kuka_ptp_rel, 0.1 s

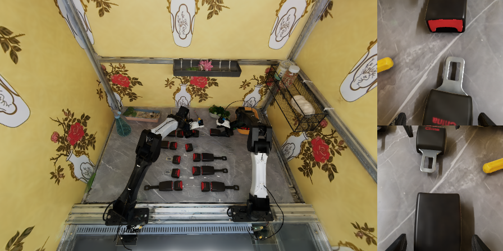R joints -4 147 120 -60 -50 -90, 505 -214 33, 8 76 -65, 100 -6 6, 65. L joints -28 149 126 -37 27 54, 502 -45 36, 18 -61 -77, -98 -7 -18, 72. Camera -137 26 899, 63 -3 -78, -3 -100 1

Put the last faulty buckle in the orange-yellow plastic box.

R: PTP_REL {A1 0.00, A2 0.01, A3 0.06, A4 -0.08, A5 0.00, A6 0.00}
R: GRIP(65.7)
L: PTP_REL {A1 0.00, A2 0.05, A3 0.16, A4 -0.05, A5 0.00, A6 0.00}
L: GRIP(72.7)
